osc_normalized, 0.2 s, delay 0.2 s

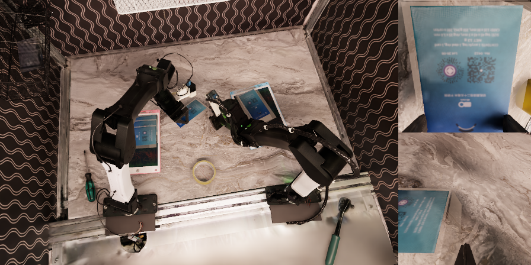R 347 -25 62, 66 45 -60, 58 -82 2, 0. L 317 98 80, -25 -37 -89, -73 -53 42, 75. Camera -25 36 918, 31 -1 -95, -7 -100 -2

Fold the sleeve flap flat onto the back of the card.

[-0.038, 0.053, -0.004, 0.000, 0.000, 0.000, 1.00, 0.000, 0.000, 0.000, 0.000, 0.000, 0.000, -0.34]
